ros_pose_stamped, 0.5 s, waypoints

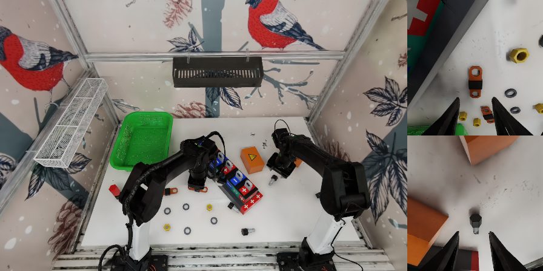R 348 -270 63, 7 -6 -100, -68 -73 -1, 46. L 301 87 64, 2 -1 -100, -98 21 -2, 51. Camera -111 72 887, 64 -1 -77, -2 -100 0
right_pose: {position: {x: 0.3480, y: -0.2697, z: 0.0633}, orientation: {x: 0.930, y: -0.364, z: 0.045, w: 0.012}}
right_gripper: {position: 0.0460}
left_pose: {position: {x: 0.3006, y: 0.0871, z: 0.0636}, orientation: {x: -0.628, y: 0.779, z: -0.012, w: 0.004}}
left_gripper: {position: 0.0506}

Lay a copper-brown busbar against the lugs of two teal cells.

right_pose: {position: {x: 0.3497, y: -0.2692, z: 0.0637}, orientation: {x: 0.930, y: -0.364, z: 0.050, w: 0.013}}
right_gripper: {position: 0.0457}
left_pose: {position: {x: 0.2967, y: 0.0902, z: 0.0589}, orientation: {x: -0.624, y: 0.781, z: 0.001, w: 0.003}}
left_gripper: {position: 0.0502}
